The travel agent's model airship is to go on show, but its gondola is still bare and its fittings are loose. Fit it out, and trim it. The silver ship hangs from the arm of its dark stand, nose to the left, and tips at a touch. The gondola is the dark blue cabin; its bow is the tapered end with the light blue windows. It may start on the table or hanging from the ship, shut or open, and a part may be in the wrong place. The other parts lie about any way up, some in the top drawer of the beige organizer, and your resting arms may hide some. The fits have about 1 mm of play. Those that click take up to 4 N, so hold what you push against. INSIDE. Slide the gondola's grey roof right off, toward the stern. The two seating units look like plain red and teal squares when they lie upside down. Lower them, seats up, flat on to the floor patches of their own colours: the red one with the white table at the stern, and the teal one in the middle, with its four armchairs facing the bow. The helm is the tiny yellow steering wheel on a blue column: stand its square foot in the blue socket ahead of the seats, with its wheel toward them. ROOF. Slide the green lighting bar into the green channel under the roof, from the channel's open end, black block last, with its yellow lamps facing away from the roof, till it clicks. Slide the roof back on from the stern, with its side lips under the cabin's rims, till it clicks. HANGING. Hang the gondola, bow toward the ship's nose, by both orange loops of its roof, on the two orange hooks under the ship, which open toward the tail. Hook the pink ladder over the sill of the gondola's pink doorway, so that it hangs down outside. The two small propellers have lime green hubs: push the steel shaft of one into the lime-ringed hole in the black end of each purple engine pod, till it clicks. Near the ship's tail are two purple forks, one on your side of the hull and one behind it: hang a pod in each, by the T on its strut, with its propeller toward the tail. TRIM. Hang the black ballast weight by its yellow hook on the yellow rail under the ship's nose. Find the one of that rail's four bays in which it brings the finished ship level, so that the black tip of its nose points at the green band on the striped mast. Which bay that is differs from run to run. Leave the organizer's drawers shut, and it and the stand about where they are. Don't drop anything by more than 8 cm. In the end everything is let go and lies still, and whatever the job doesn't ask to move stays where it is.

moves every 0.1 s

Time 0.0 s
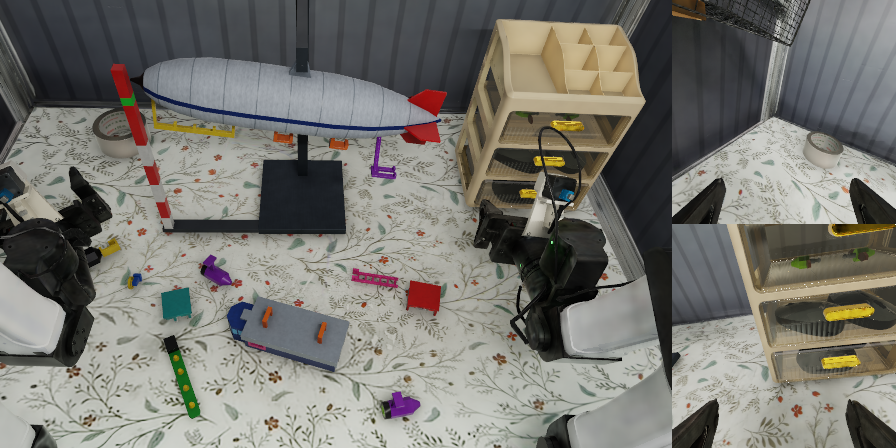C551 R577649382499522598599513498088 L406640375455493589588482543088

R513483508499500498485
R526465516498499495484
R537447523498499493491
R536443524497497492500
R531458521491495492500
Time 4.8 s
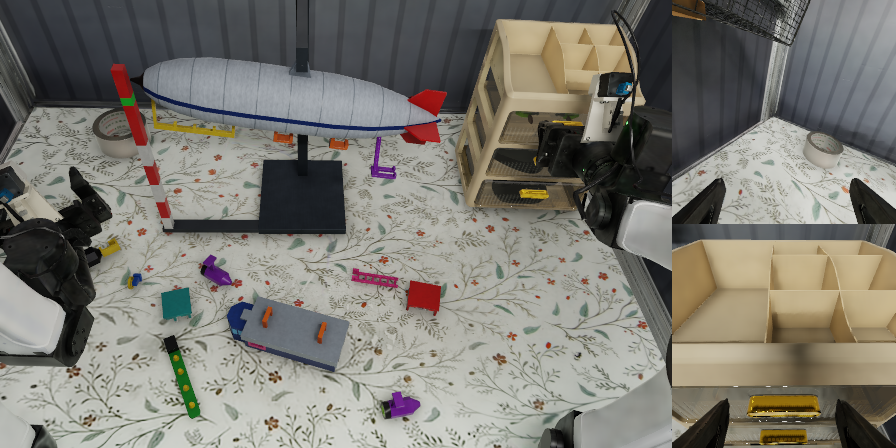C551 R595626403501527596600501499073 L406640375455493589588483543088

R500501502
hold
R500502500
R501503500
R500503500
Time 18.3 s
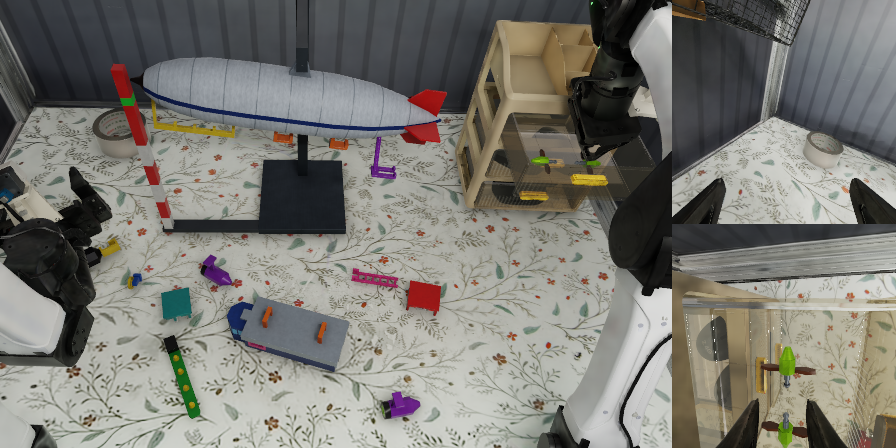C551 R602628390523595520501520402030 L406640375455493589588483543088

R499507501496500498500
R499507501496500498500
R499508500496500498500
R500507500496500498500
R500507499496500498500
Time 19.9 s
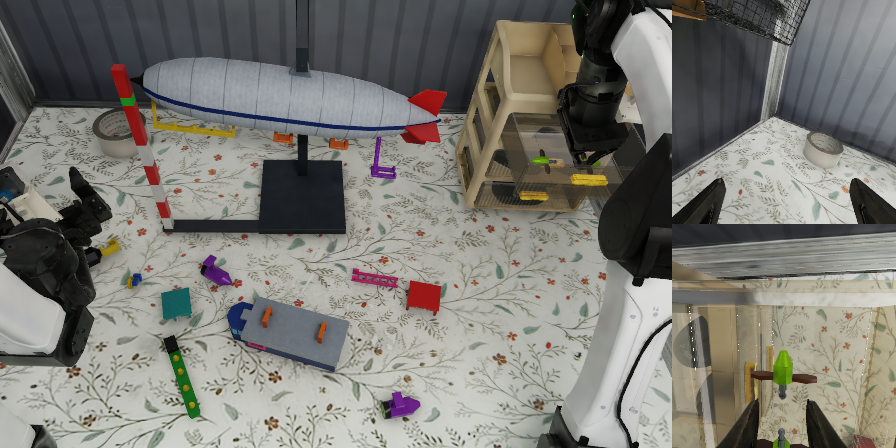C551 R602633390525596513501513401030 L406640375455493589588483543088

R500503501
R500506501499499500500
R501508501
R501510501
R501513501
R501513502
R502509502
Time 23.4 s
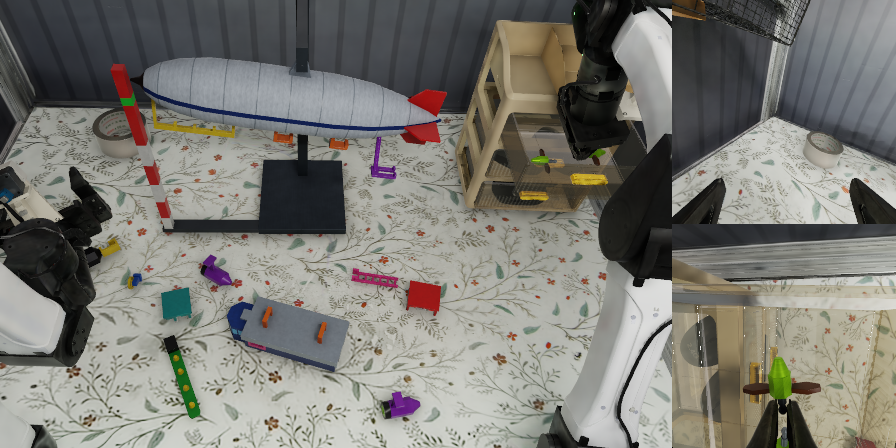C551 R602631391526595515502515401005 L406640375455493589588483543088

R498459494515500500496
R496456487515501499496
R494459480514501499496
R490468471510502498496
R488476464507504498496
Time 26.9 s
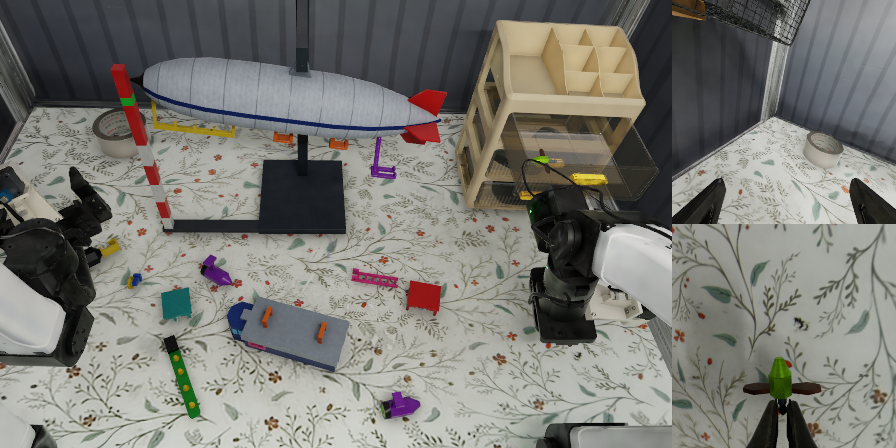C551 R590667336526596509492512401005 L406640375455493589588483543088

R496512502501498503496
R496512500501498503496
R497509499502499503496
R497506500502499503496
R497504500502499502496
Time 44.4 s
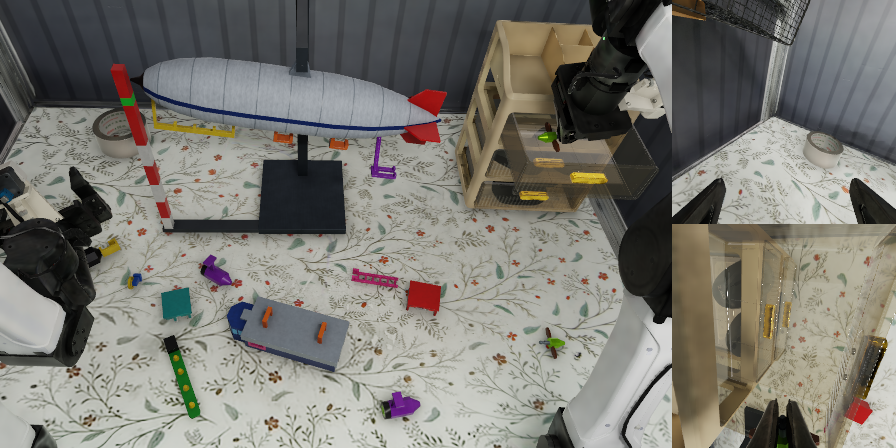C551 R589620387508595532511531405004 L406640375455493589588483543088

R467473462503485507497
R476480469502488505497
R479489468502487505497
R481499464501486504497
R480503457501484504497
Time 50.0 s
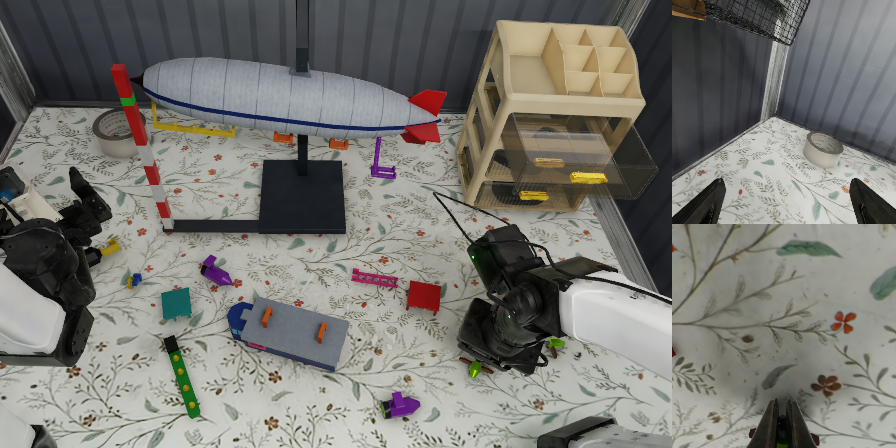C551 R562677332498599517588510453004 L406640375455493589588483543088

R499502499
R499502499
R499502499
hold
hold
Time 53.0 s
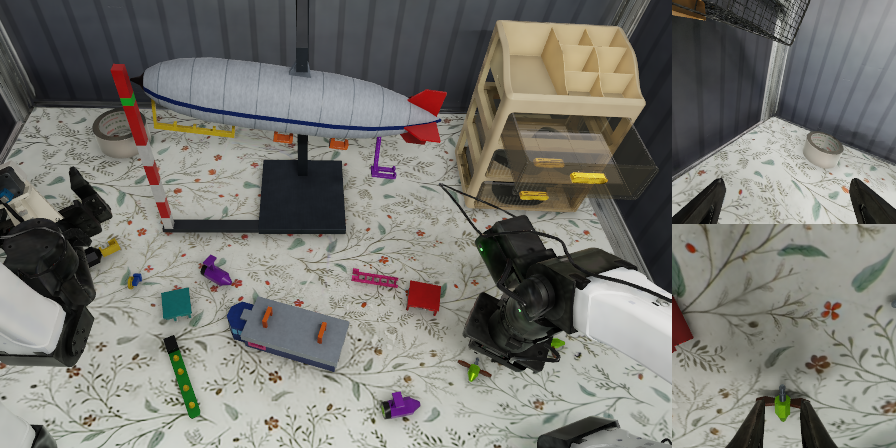C551 R563670331497598518588511454019 L406640375455493589588483543088

R516463517516495494492
R522465523520494492500
R524467528523492490500
R524466532526491490500
R523464537528490490500
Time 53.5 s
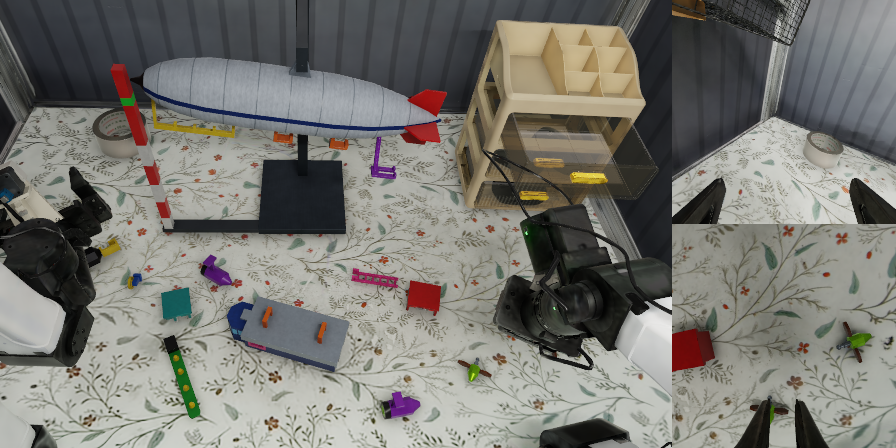C551 R572658337503592540592513462015 L406640375455493589588483543088

R522464539529489490500
R522465538528489489500
R520464539529488489500
R518462540529487490500
R516459541531485490500
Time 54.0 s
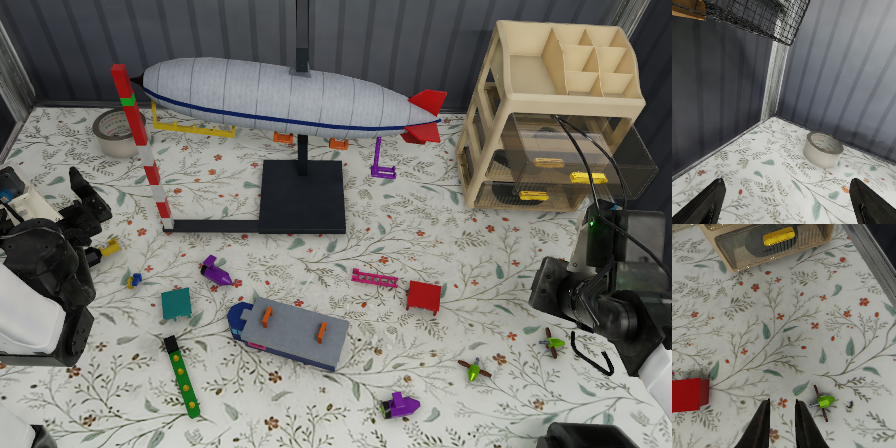C551 R583647347511575565595511472015 L406640375455493589588483543088

R515456542532485490500
R513453542533484490500
R512451542534483490500
R513448542535483489500
R512447541535483488500
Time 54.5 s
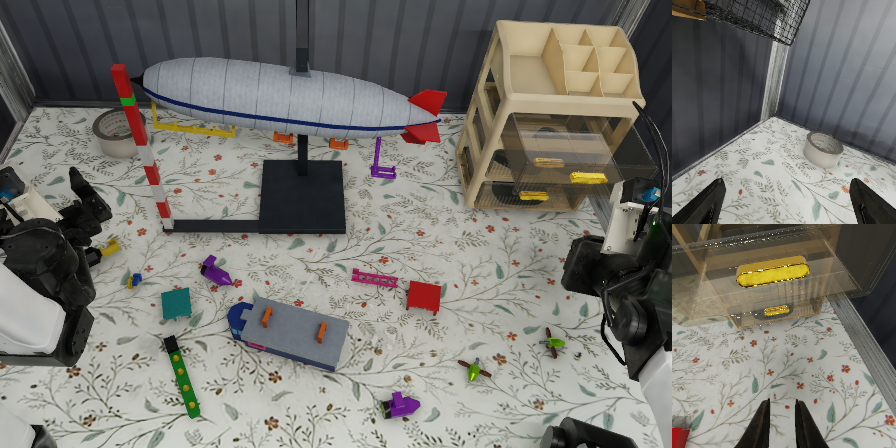C551 R593638357510553584598508484015 L406640375455493589588483543088

R512445540535483487500
R504452531529485489500
R497459521523488491500
R492466513517491493500
R492472509513493495500
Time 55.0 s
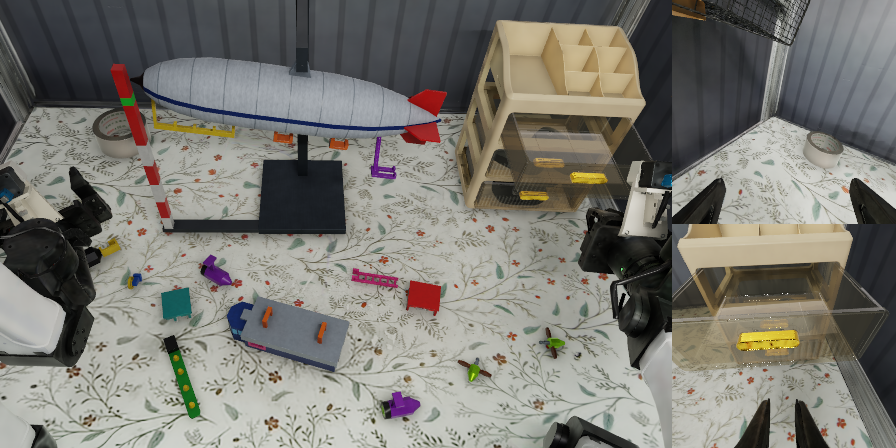C551 R596630364504535593600503494015 L406640375455493589588483543088

R493477507510495496500
R494480506509495497500
R496483505508497498500
R497486504506498498500
R498491502504499499500
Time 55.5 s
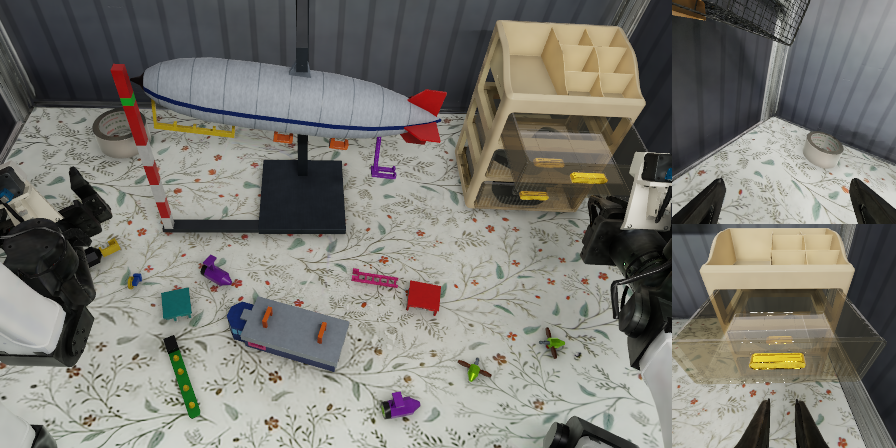C551 R595625366502528596600501498015 L406640375455493589588483543088

R499496501
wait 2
R500503500
R500503500
R500503500
R501503499
R501503499
R501503499
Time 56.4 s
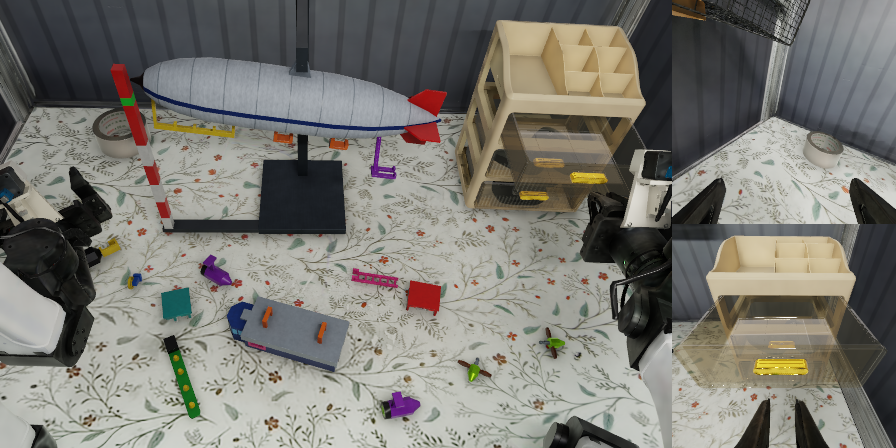C551 R595624366501526596600500499015 L406640375455493589588483543088

R501502499
R501502500
R501502500
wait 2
R501501505
R500501510
R500500515
R501496518
R502488519504500498500
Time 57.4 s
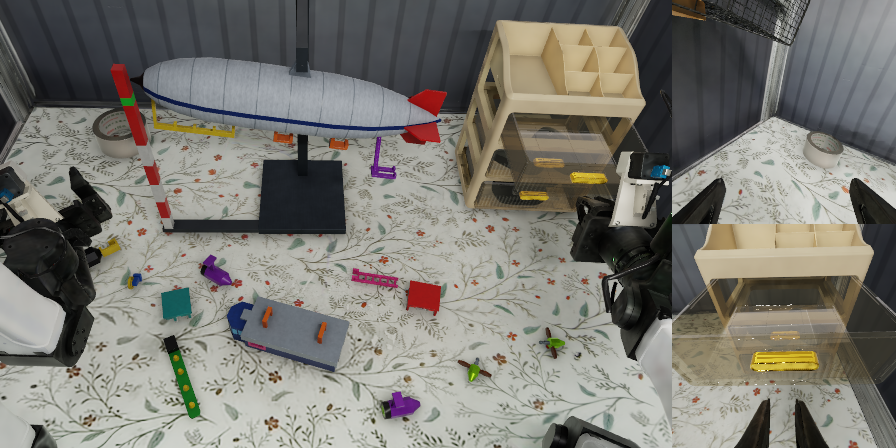C551 R594631369499532595600503499015 L406640375455494589588483543088

R503482520506500497500
R503476524508500496500
R503477529508500497500
R503478532507501497500
R504478534507501497500
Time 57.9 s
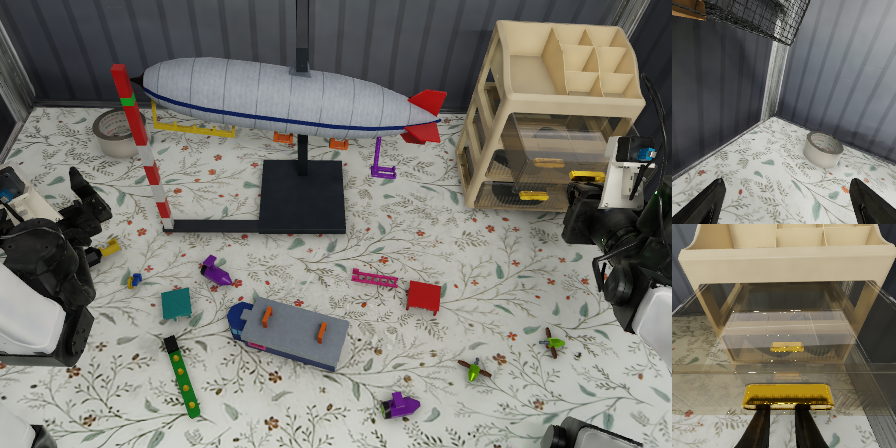C551 R593631378499533594600503500015 L406640375455494589588483543088

R504476535507501497500
R505476535508501497500
R504476526508501497500
R504476524508501497500
R503477523507501497500
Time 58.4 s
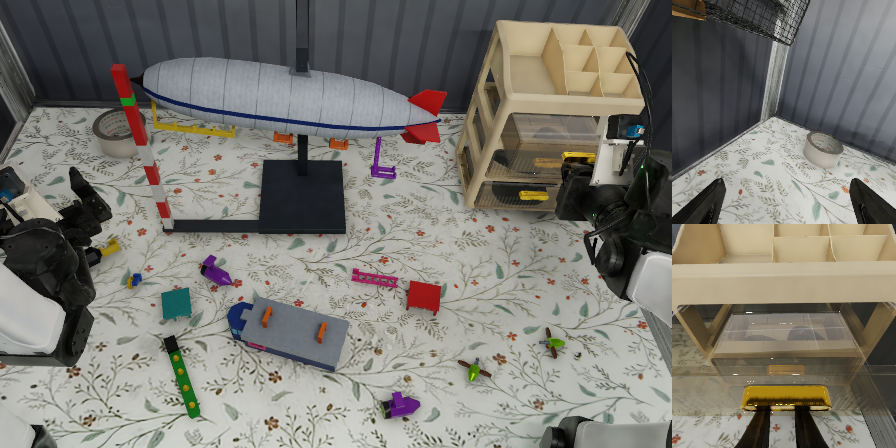C551 R594631386499532595600503500015 L406640375455494589588483543088

R503478525507501498500
R503478519507501498500
R503478517507501498500
R503478516507501498500
R503478518507500498500
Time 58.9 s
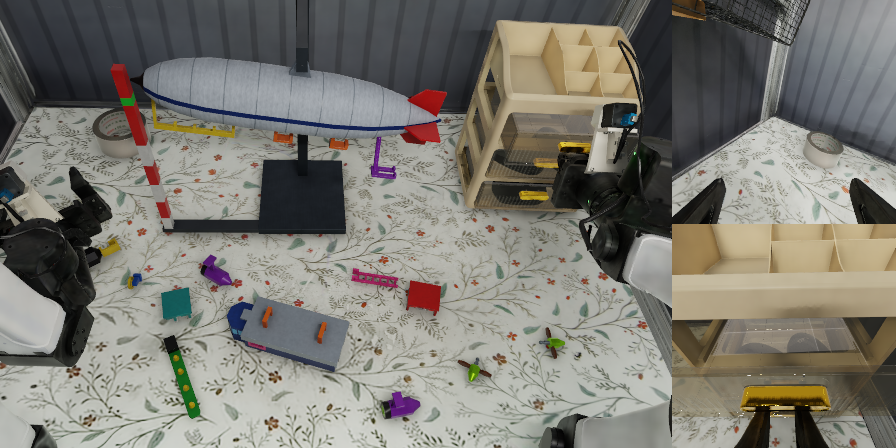C551 R594631392499533595600503500015 L406640375455494589588483543088

R502478517507500498500
R502478517507500497500
R502478517507500497500
R502478515507500498500
R501478512507500498500
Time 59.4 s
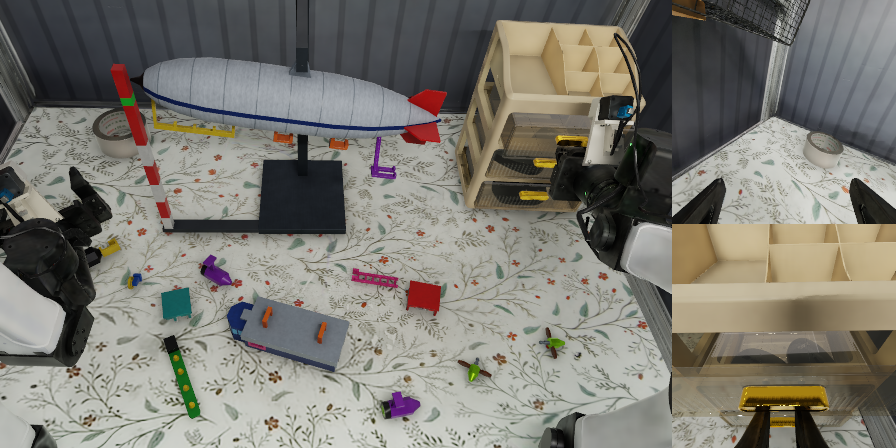C551 R594631395499533594600503500015 L406640375455494589588483543088

R501478510507500498500
R502478509507500498500
R501478509507500498500
R501478509507500498500
R501480508507500498500
R501483505506500498500
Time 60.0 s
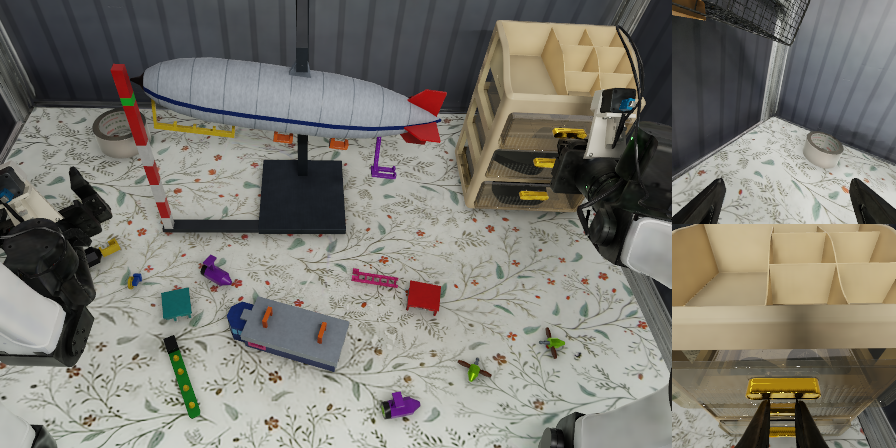C551 R595627397500529596600502499015 L406640375455494589588483543088

R501488503504500498500
hold
R499507498
R499509497497500500500
R499509497
R499509497
R499509497
R499509497
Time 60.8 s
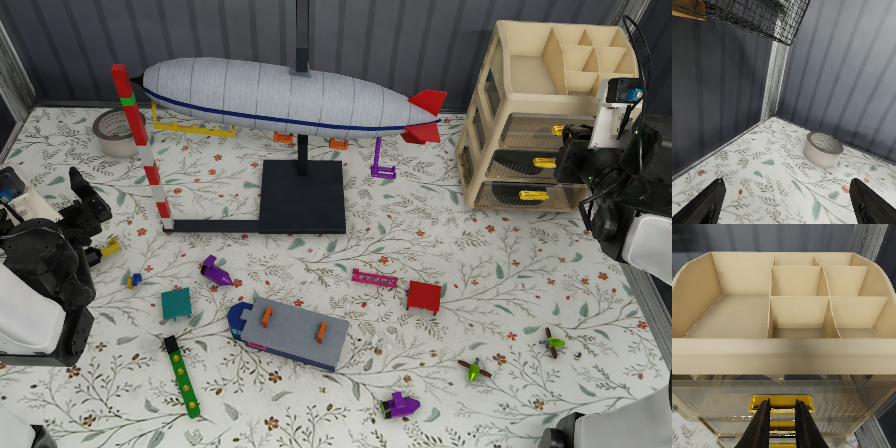C551 R595623398500524597600500499015 L406640375455494589588483543088

R500509497
R500507498
R500504499
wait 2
R501500502
R500499504
R501499507
R501499509
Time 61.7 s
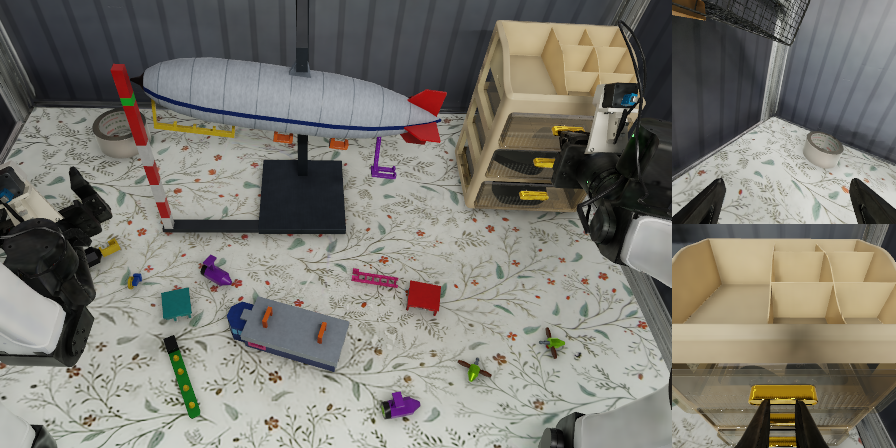C551 R594625398500527596600501499015 L406640375455494589588483543088

R501498511
R501494512
R501491511
R501491509
R501491507
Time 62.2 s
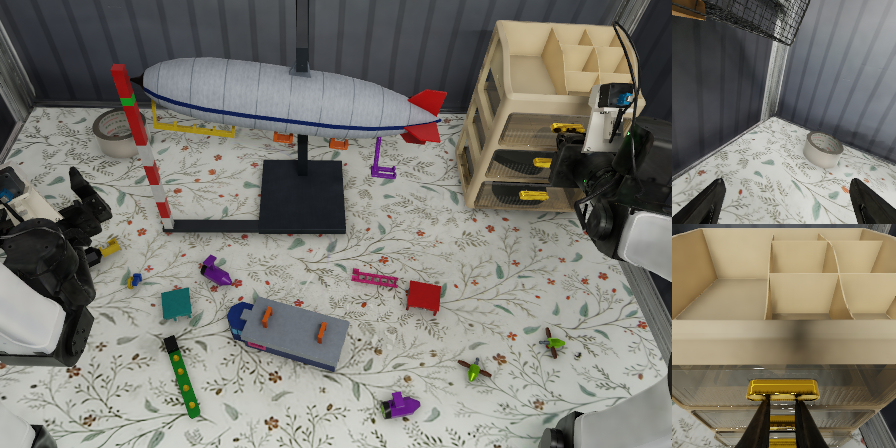C551 R595627399500529596600501499015 L406640375455494589588483543088

R501491507
R501491507
R501491507
R500491505
R500493503
R500500500500500500500
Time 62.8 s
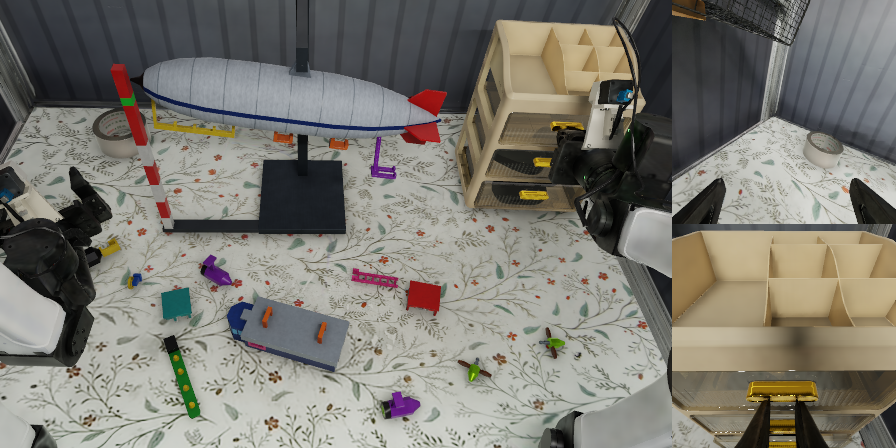C551 R595627400500529596600501499015 L406640375455494589588483543088

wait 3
R500500490
R499500479
R499507466495500500513
R498514455490500500513
R499517463489500501507
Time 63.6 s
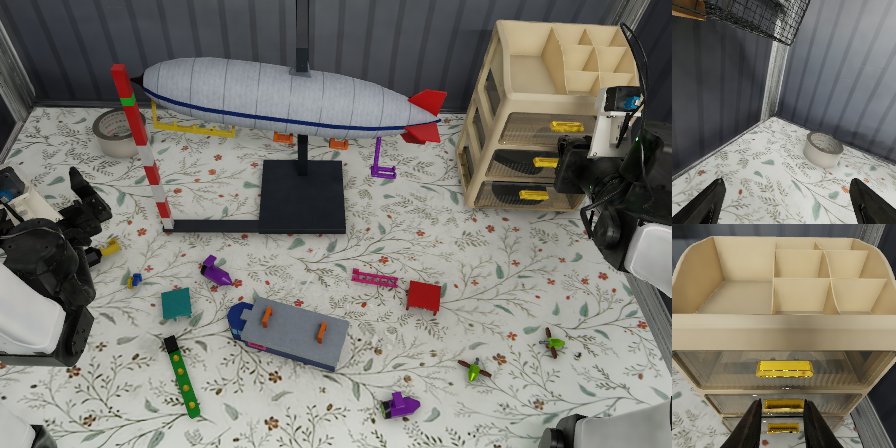C551 R594625393501529596600499499027 L406640375455494589588483543088

R498529462484499501500
R496540459479499502500
R496542458478499502500
R494542455476499503500
R494543453475499503500
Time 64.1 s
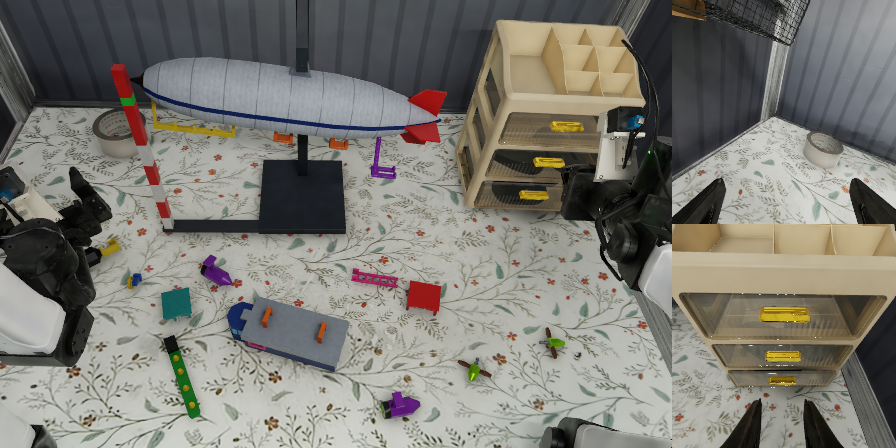C551 R594631382502545589600499499027 L406640375455494589588483543088

R494543455476499503500
R494543452475499503500
R494545449474499503500
R495542451476500503500
R494542449475500502500
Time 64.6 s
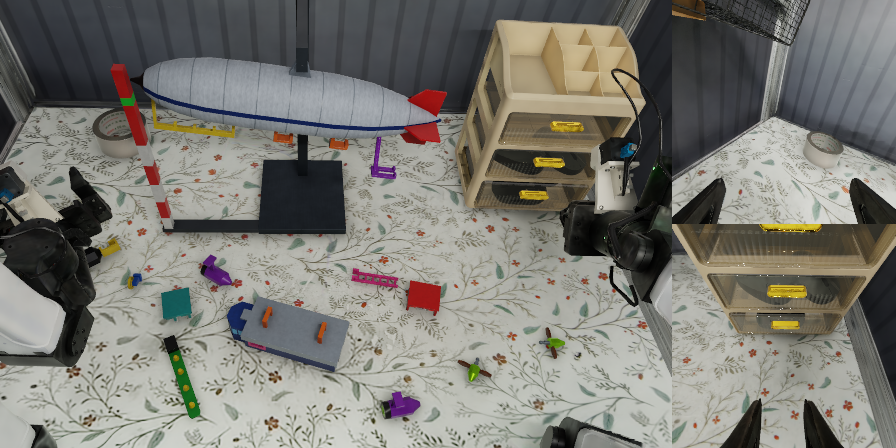C551 R593640369501564577600499499027 L406640375455494589588483543088

R494542447474500502500
R494541450476500502500
R495541447475500503500
R494541445474500503500
R494538448476501503500
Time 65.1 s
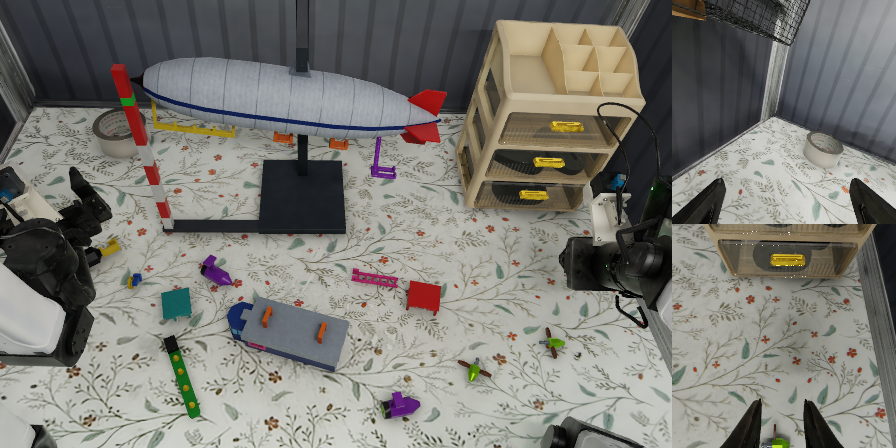C551 R592649355501580560600499500027 L406640375455494589588483543088

R492539446475500502500
R492537446476500502500
R493535447476500502500
R494528458481501503500
R494525462483501503500
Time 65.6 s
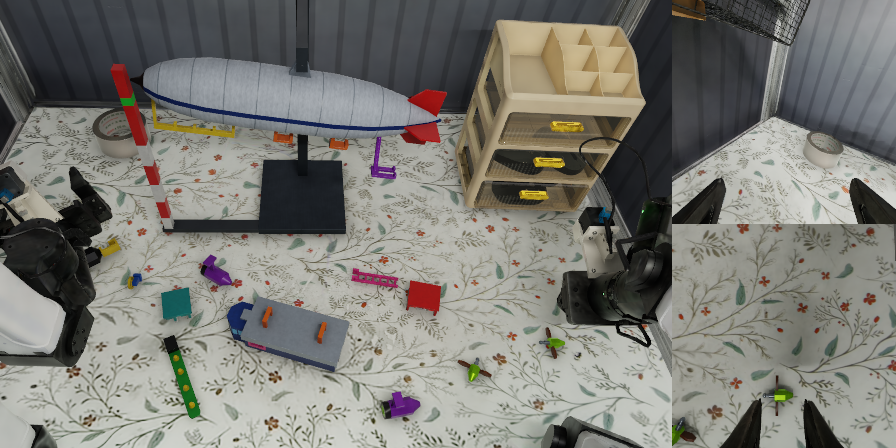C551 R591657344501590544600498500027 L406640375455494589588483543088

R494523464485501503500
R493524464485501503500
R493522466486500503500
R493519469488500503500
R494517472489500503500
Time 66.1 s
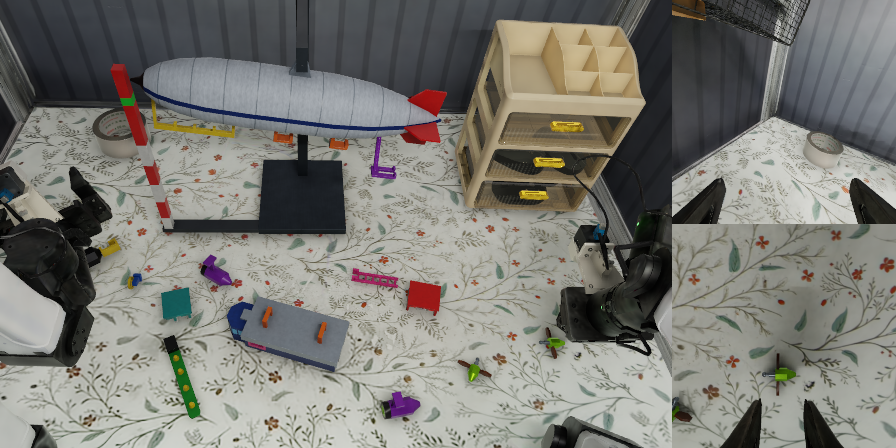C551 R591662337501594534600499500027 L406640375455494589588483543088

R494516472489501503500
R493516473489501503500
R493517473489501503500
R493516475490501503500
R493514477491500503500
